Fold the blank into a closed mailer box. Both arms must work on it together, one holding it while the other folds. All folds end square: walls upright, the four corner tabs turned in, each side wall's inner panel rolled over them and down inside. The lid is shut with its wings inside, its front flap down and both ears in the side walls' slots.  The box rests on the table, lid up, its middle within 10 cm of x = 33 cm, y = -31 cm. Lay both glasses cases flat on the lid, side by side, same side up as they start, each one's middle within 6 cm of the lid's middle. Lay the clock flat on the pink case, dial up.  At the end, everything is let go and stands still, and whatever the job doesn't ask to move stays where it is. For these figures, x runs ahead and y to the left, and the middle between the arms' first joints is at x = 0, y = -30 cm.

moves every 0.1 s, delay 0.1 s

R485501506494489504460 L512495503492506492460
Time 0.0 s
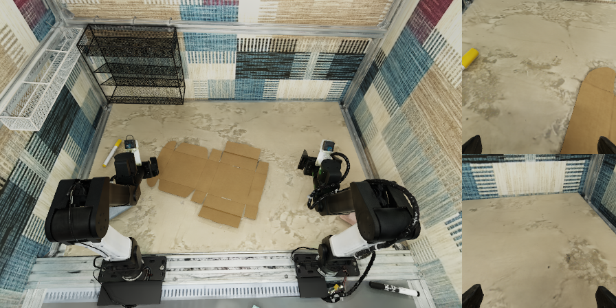C556 R589697384517527595599499483093 L423708381491552585599497513092

R470502512488477507460 L524489506484513484460
R454500519482465511467 L538481510476519475467
R442500521478457513487 L545477508471523469487
R435510516474452514493 L552491498463526465494
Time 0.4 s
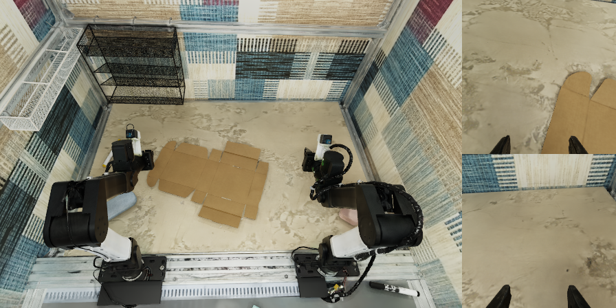C556 R583696389497536593600505501044 L429702387507561579599486502044

R431521509470450515500 L556506488457528463500
R432531503467449515500 L559519481454528462500
R433530500467448516500 L560519478455529462500
R436527497469449517500 L560515480457528462500
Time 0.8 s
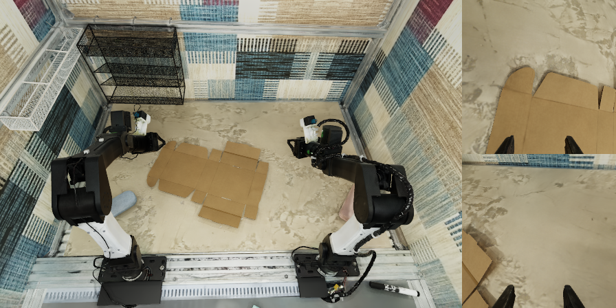C556 R566698399454554570588522541040 L442700393545574549588454489041

R437525494470449517500 L560510482459528462500
R439525489470449518500 L555505481465524466500
R438523485469449519500 L548499478470521469500
R447517478471456517500 L533492476478513478500
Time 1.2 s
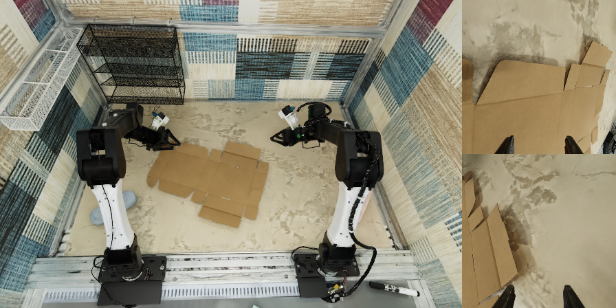C556 R549707409424559526558545568040 L456707395574566509567427490041

R457511472472462516500 L519487479486507484500
R471502469477474513500 L511486482490503490500
R482496467480484510500 L508488488493501492500
R490492466483491508500 L506490492495501494500
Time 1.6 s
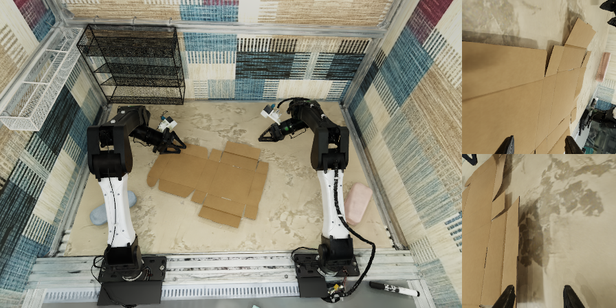C556 R538714411416554491530558576040 L461707392581558495558418494041

R494489473486496506500 L506492494496501494500
R494489483491498505500 L504493495497500496500
R494491489493499505500 L503497496497500497500
R495493491494499505500 L502501497497500499500
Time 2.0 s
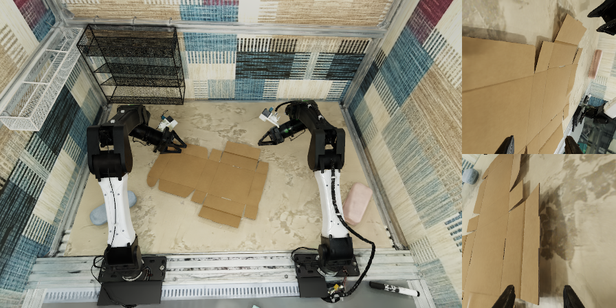C556 R538713405416551482525566571040 L463704391584554494554416495041

R495495493495499504500 L501502498
R496498494496500503500 L500503500
R497502495496500501500 L500502501
R499503496 L500500501
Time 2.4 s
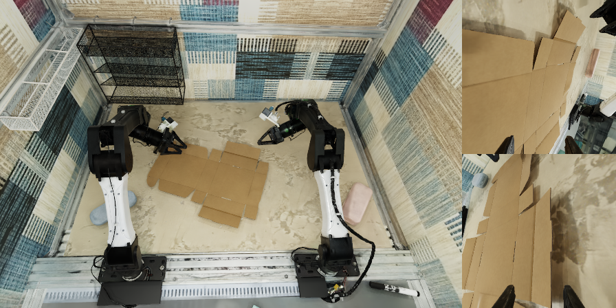C556 R536710404414547480522568570040 L463704390584553492553415498041

R500503498
R501503499
R501503499
R501503499
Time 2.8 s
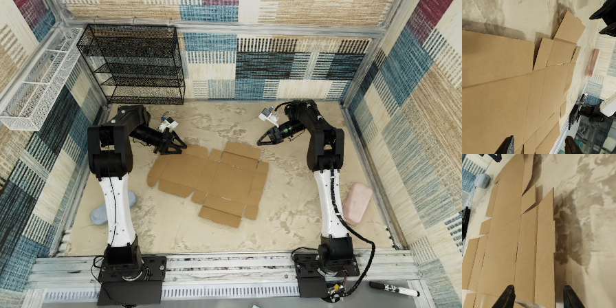C556 R536710404414547480521569569040 L463704390584553492553415498041

R501503500
hold
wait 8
R492507501499500500500
R483516500497500501500
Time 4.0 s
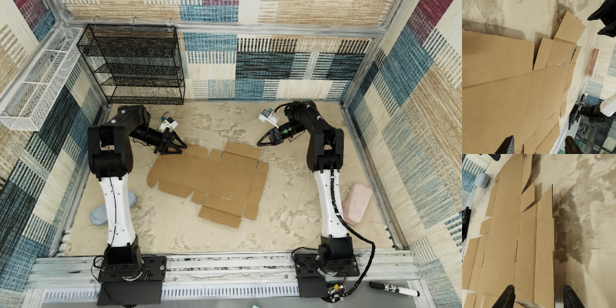C556 R536711403414546479522570568040 L463704390584553492553415497041

R477518495496500501500
R473516490496500502500
R475508485497501502500
R479497487
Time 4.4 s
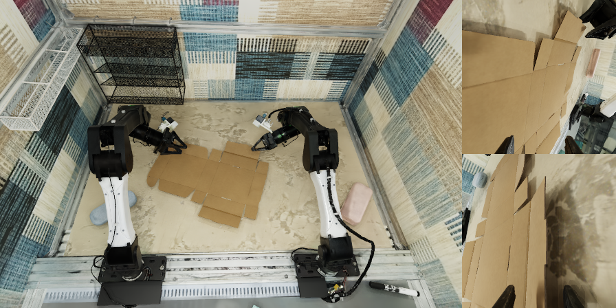C556 R530718401413543477520575563040 L463705390584553492553415497041

R487497492504500498500
R492498498505499497500
R497497501505499497472
R500496500504499497472
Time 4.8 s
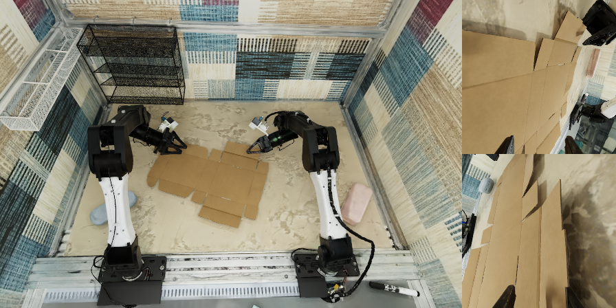C556 R526718398412542477520576562033 L463705390584553492553416497041

R499494499503499498486
R499491498503499498500
R499490498503499499488
R499490498503499499488
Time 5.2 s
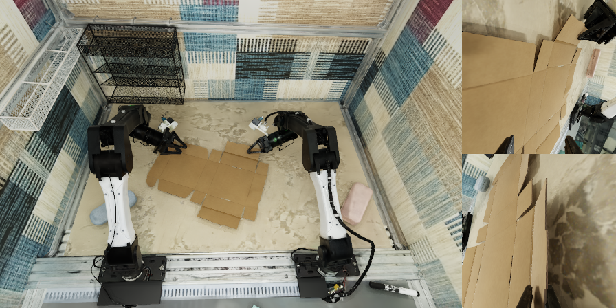C556 R526719398413543478521575563007 L463705390584553492553416497041

R499490498503499499500
R499490498503499499500
R499490498503499499500
R499490499503499499500
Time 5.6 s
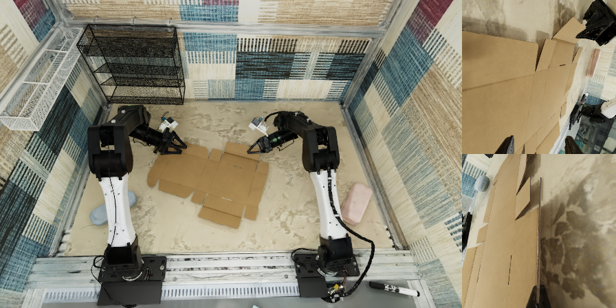C556 R526719398413543478521575563001 L463705390584553492553416497041

R504490495503506499500
R510492491503513499500
R517493488503520499500
R520493498507526500500
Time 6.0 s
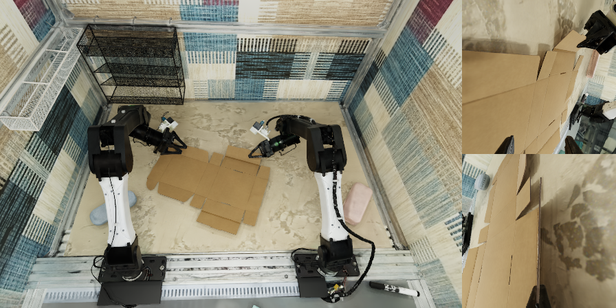C556 R527718391413545481526576559001 L463705390584554492553416497041

R520496503509529500500
R521497505510531500500
R517495506511532500500
R516494506511532499500
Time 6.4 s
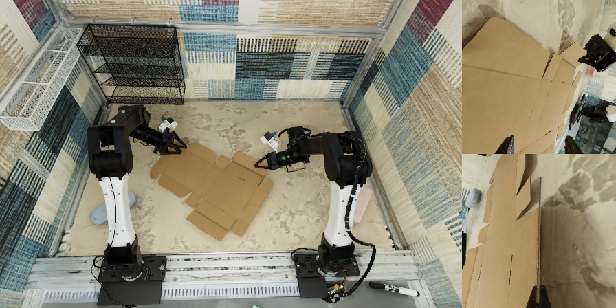C556 R533718380412547503542575551001 L463705390584554492553416497041

R515494504510533499500
R515494503509534498500
R513493500508535498500
R510493497507535498500
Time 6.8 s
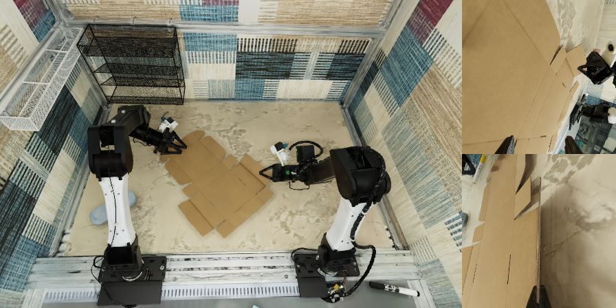C556 R537718372418549530557571540001 L463705390584554492553416497041

R509493494506536498500
R508493492506537499500
R508493491505538499500
R508493491505538499500
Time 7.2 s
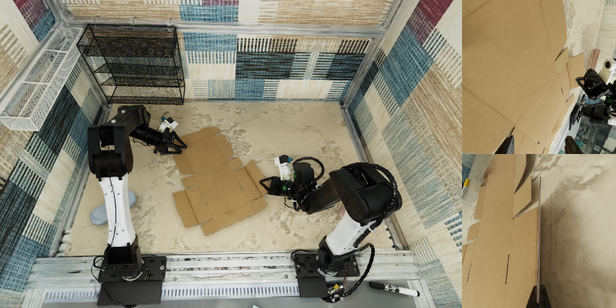C556 R536718362431551551569568525001 L463705390584554492553416497041

R509492496505535500500
R511493500504533500500
R514493509504526501500
R515493513504520502500
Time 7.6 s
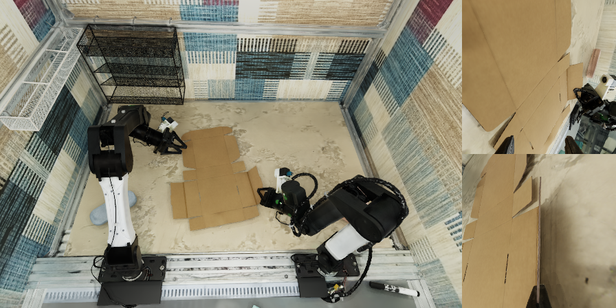C556 R534717354446552566575565510001 L463705390584554492553416497041

R514494515504514502530
R510493513504510502530
R506493511504507502519
R504493510504505502500
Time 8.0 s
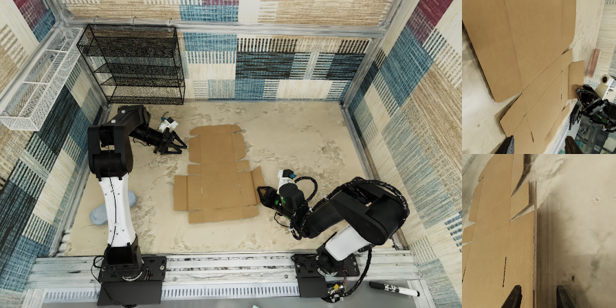C556 R537717356454552572576565502030 L463705390584554492553416497041

R502494508503504502500
R501496505502502501500
R500499503
hold
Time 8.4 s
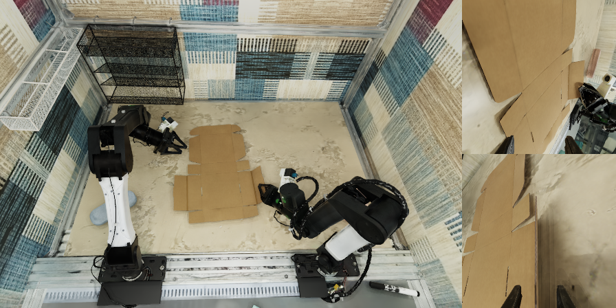C556 R538716358456549575575566501030 L463705390584554492553416497041

R507491501497497500500
R515482500494494500500
R515477504492490500500
R508485503488484499500
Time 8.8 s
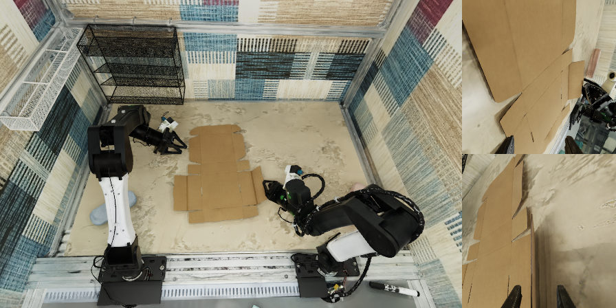C556 R543710361457547577573568499030 L463705390584554492553416497041

R502503512480475499500
R499510522474468502500
R487507538471459507520
R474501543470452512520
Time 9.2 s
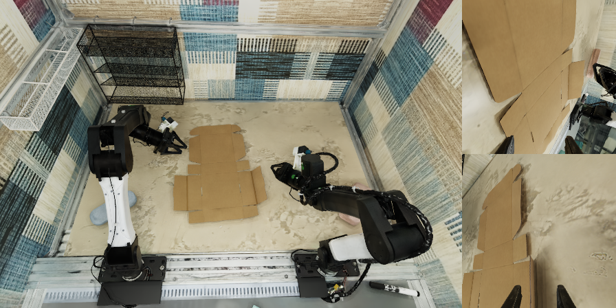C556 R549706375449557565573568497035 L463705390584554492553416497041

R465499535471453515511
R463499519472456516500
R468510495472462515500 L503514504500500500509
R474518482472467514500 L507528509500500500509
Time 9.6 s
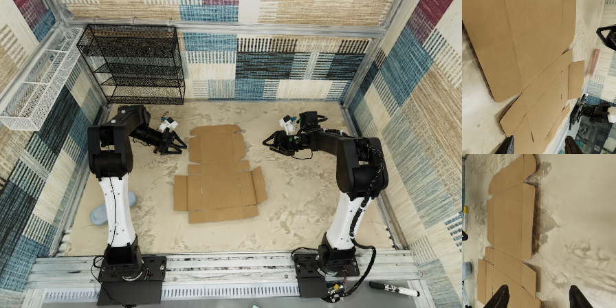C556 R543706399426562528566575509050 L463705390584554493554416497043

R481522470475474512500 L508534509500500500506
R485520467478480511500 L508538507
R488510469484487509500 L506536503497500499500
R488502476490492508500 L504532500496499499500
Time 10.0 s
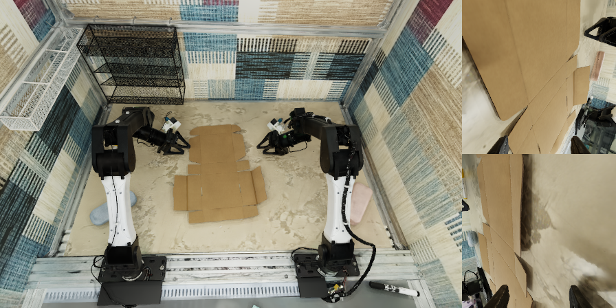C556 R539717399420560498559580509050 L465709393584554494554416494050

R488500481493495506500 L504529498496499499500
R488503483493496506500 L505529496495499499500
R488503484493496506500 L505527494494500499500
R490503484493497506500 L504525494494500499500
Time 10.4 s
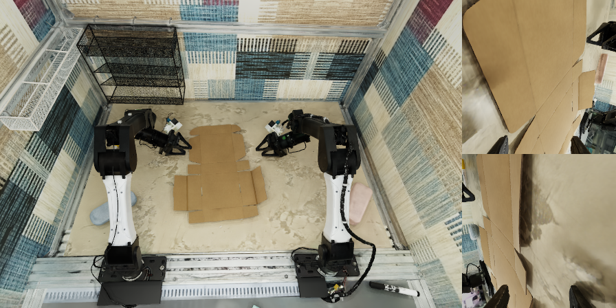C556 R538717397419558495557581510050 L466712394584555495554416492050

R491503484493497505500 L502522493494500499500
R492503484493497504500 L501520493494499499500
R492503484493497504500 L501520493494499499500
R492503484493497504500 L501520493494500499500
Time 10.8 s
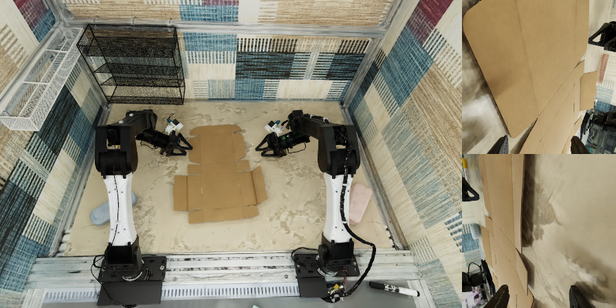C556 R537717397418557495556582510050 L466714394584555495554416493050

R493503486493497503500 L501516494495500499500
R496503488494498502500 L501510496497500499500
R499503492495499500500 L500505497
R501504496497500499500 L500505497
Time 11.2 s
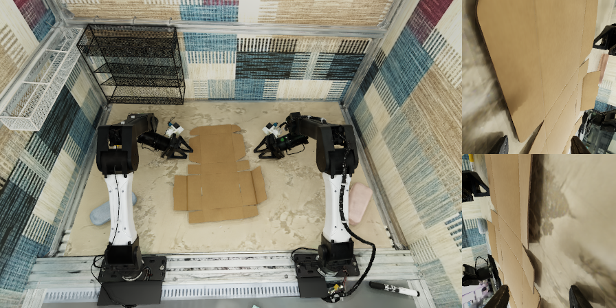C556 R535717394416553490552585508050 L467717393584553494553415496050

R501504498 L499505497
R502504499 L499505498
R502504499 L499505498
R502504499 L498505498
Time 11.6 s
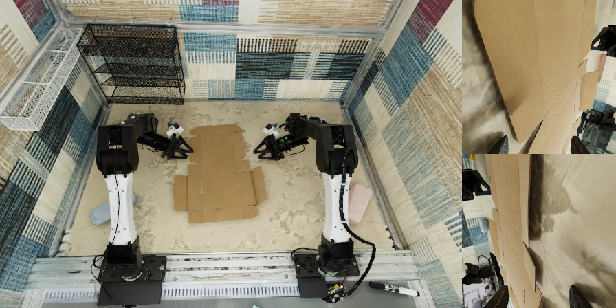C556 R535717394415552489552585507050 L467717393585552494552415496050

R502503500 L499505498
R502504499 L499505498
R497503494500497498500 L499504492499499501500
R493502490500493498500 L499504485
R489501485500490498500 L498502480499497503500
R487500483500487498500 L496502478499497505500
R486500482500487499500 L495502479500496506500
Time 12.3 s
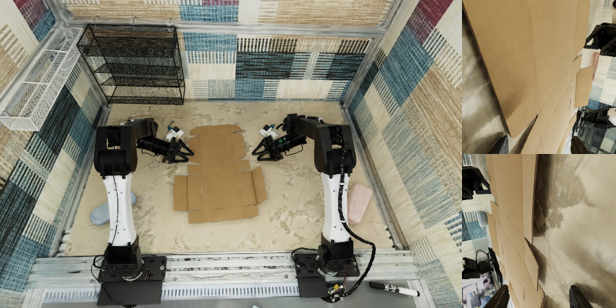C556 R533717391417553484552585510050 L468716388588548495548412498050

R487499482500487499500 L494501481500496507500
R488498482500487499500 L494500482501496507500
R488497483501487499500 L494499483501496506500
R488498488501490500500 L497499487500496506500
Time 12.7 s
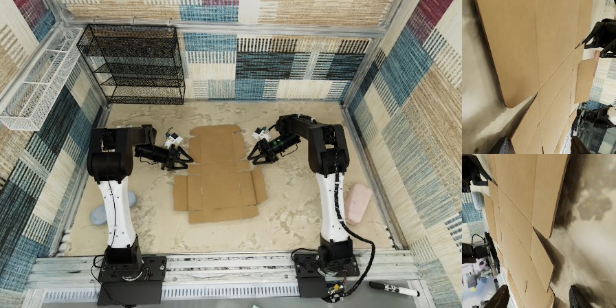C556 R528717385420553472551585516050 L468716380587548497548412500050

R488498492501493500500 L500499492500497506500
R487498497502496500500 L505499499501498505500
R486498500502498500500 L509499501500499505500
R484498502 L514499502500499505500
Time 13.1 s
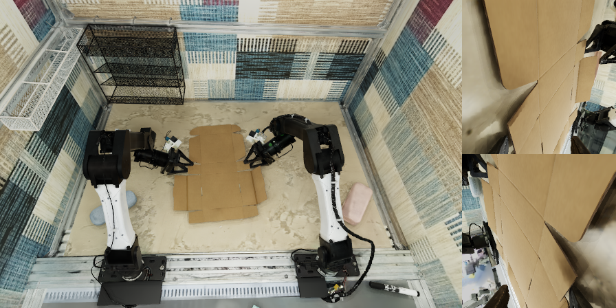C556 R524717381422553466550585518050 L469716377587549499549413502050

R482498504503500500500 L517498503501499505500
R484497506506501496500 L514497503501499510500
R486496507508501491500 L511496505502499515500
R490493508512501484491 L505493505502499522491
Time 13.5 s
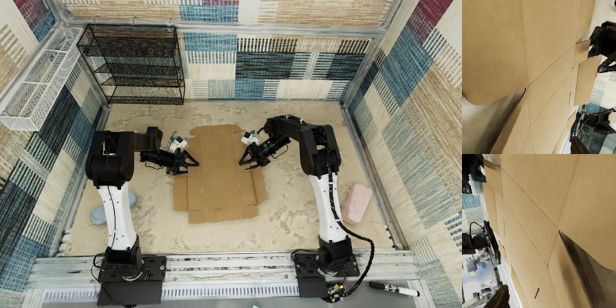C556 R520717380423553464550585518050 L475717377586551498551414502050

R494490509515501479491 L501491506502499527491
R496487510516501476489 L499488507502498529489
R496483512517502476494 L499483508503498529494
R495479514517503476492 L501480509504497529492
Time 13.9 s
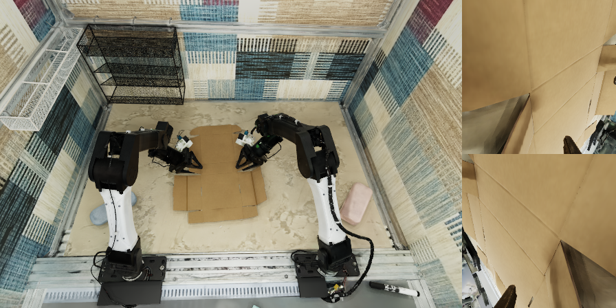C556 R517719378438571466567570526037 L477719376570571495571430502037

R493476516518503477495 L502476510504497528494
R491474517519503478500 L504474511505497527500
R491471516519504479500 L504472512506497526500
R492470516516504486500 L503475511505496519500
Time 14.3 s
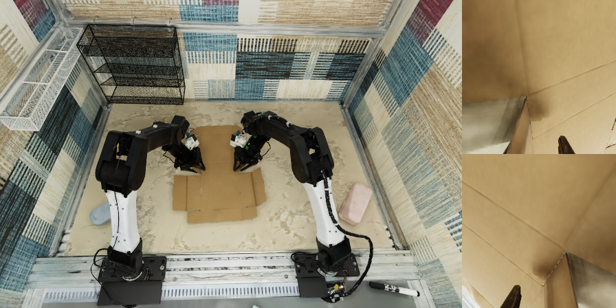C556 R515721377461588473582546535031 L479719376546589494589454500030

R492469516513505493500 L501478510504496512500
R495470517510505499500 L498482508503495505500
R497471517508505502500 L498483508503496502500
R497458516508504504500 L498471508504497500500
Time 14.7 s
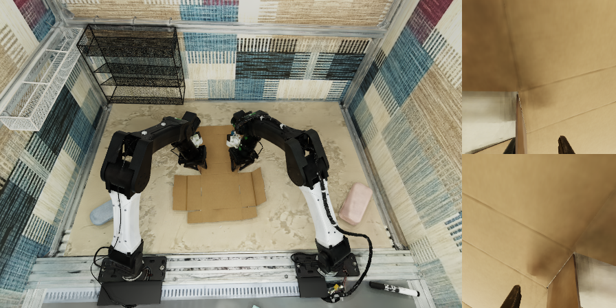C556 R514720378474594479587532538031 L480717376533594495594467499030

R498446515507504505500 L497457509504497498500
R507444509507507510500 L489453502505496493500
R517447501506510515500 L483453494506495489500
R524453484505515521540 L479457475507493482540
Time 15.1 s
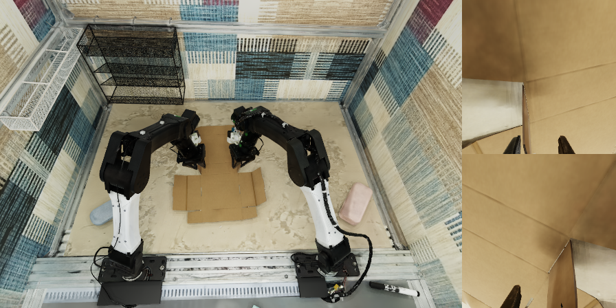C556 R516715377474595480588531537031 L478714375532595495595468502030

R522455478506519526540 L482460463508492478540
R511458464507523533530 L495462448510492472530
R500458456509525537510 L507462444513491468511
R493458450510526540505 L514462441514490465506
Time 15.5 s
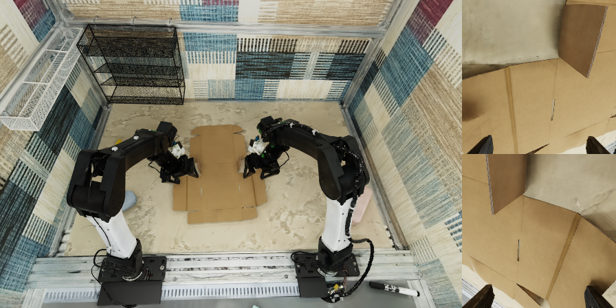C556 R530711360459589482588544517077 L469709357546589497589455511077

R491456454510527542500 L516462442515489464500
R490461468511526540500 L515467455514489466500
R489467479510523537500 L513473465513491468500
R490481495509520533500 L510488481511492472500
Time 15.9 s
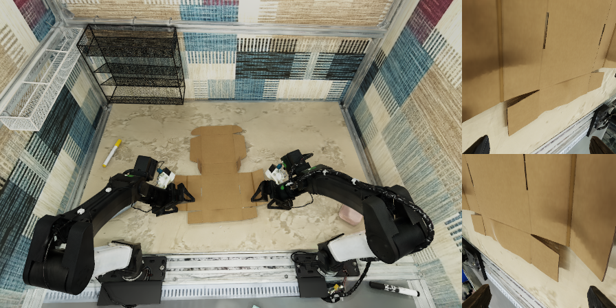C556 R534709335434575498575566497079 L470707332567573510572432517080

R491492503508517530500 L507501490510493474500
R490492513509513526500 L506502500509496479500
R488486519511509522500 L507496508511498483500
R500500500500500500500 L500500500500500500500
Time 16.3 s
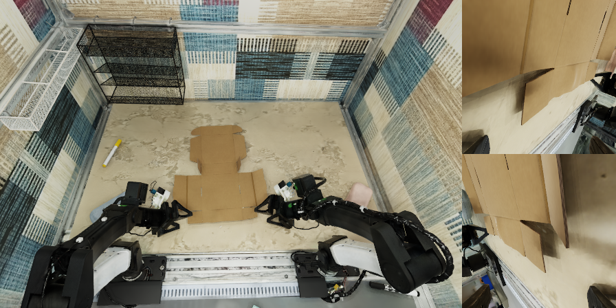C556 R535714329422563507561577484079 L470714323578560516556421524080

R500500500500500500500 L500500500500500500500
R503496499499500495500
R503496500 L499499501
R502495501 L498498502
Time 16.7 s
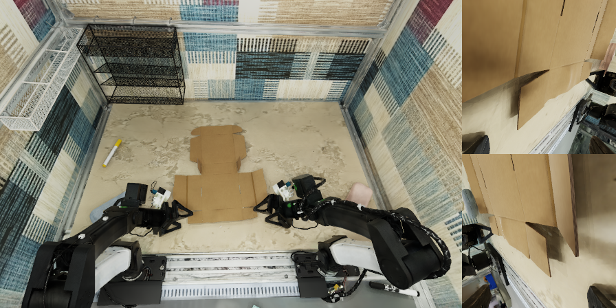C556 R534714329421561507560579484079 L471714323580558516554419523080

R502495502 L498499502
R501495503 L498499501
R501495503 L498499501
R501495503 L498499502
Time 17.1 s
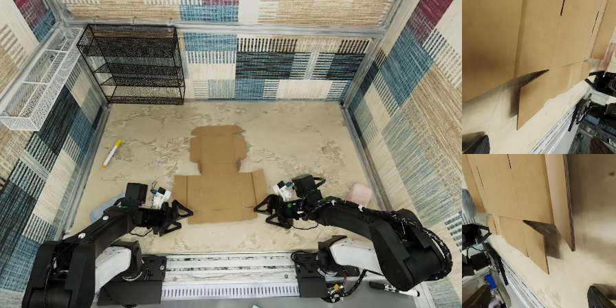C556 R534714328422562507561578483079 L471714323580558516554419523080

R501495504 L498499502
R500495504 L498499501
R499495505
R498495505
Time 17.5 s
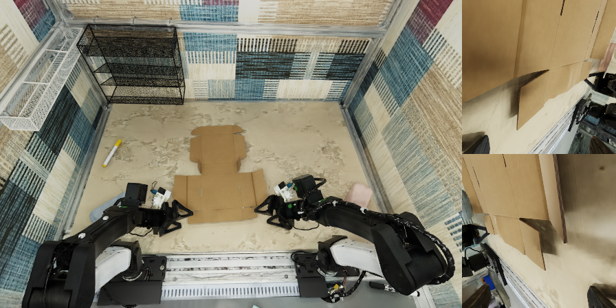C556 R535714328423564507562577482079 L471714323580558516554419523080

R498495505502500502500
R498495505502500502500
R498496505502500502500
R497496504502499502500
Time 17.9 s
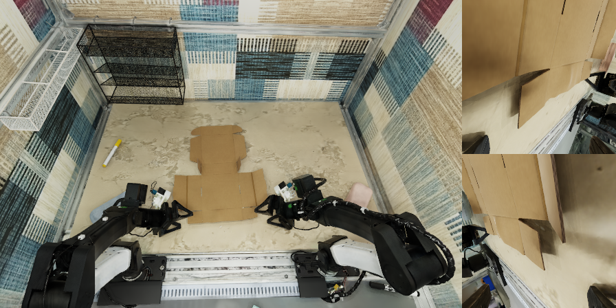C556 R535714328423564507562576482079 L471714323580558516554419523080

R497496504502499502500
R498491506507503507500 L500494503506501497500
R499486508511506512500 L499488506512502493500
R497487508512507514500 L499488510513502493500
